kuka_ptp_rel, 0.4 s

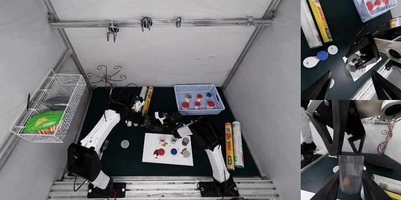R joints 32 132 65 80 -61 7, 342 86 140, -6 99 11, 100 6 6, 45. L joints -19 92 83 -56 24 1, 338 117 187, 22 -51 -83, -47 -80 36, 90. Camera -83 62 905, 62 0 -78, -1 -100 -1

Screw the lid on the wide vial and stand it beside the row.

R: PTP_REL {A1 0.00, A2 0.00, A3 0.00, A4 0.00, A5 0.00, A6 -0.23}
R: GRIP(31.9)
L: PTP_REL {A1 4.69, A2 -8.42, A3 -7.63, A4 -8.26, A5 -9.21, A6 -14.74}
L: GRIP(90.2)
